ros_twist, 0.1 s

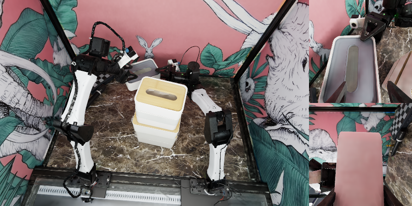R 495 -2 292, 13 99 -1, -1 -1 -100, 59. L 431 117 373, 39 -68 -62, -87 -48 -2, 62. Camera -94 -4 988, 51 1 -86, 6 -100 3

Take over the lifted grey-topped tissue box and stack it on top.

right_twist: {linear: {x: -0.003, y: -0.006, z: 0.005}, angular: {x: 0.00, y: 0.01, z: -0.02}}
right_gripper: {position: 0.018}
left_twist: {linear: {x: -0.050, y: 0.117, z: -0.008}, angular: {x: 0.03, y: 0.02, z: -0.02}}
left_gripper: {position: 0.062}
